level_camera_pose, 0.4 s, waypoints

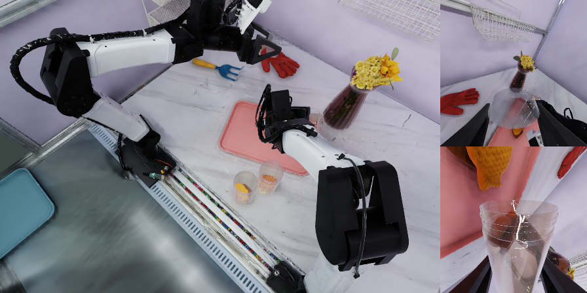R 245 614 399, 63 59 51, -2 -64 76, 64. L 124 424 522, 97 23 10, 15 -23 -96, 67. Camera 716, -2 88 47, 100 2 0
R561654350563559551498436576064 L531606380597523510515477404067

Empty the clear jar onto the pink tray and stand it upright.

R568652347564559550477452585050 L532603379599511499499499400050
